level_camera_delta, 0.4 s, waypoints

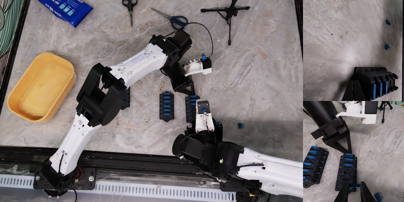R 135 759 196, 1 56 83, 99 -11 6, 17. L 119 826 297, 56 72 -41, 11 -56 -82, 0. Camera 845, -3 95 31, 100 3 0

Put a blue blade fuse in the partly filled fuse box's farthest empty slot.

R488492520522505512485 L487525500500499509500
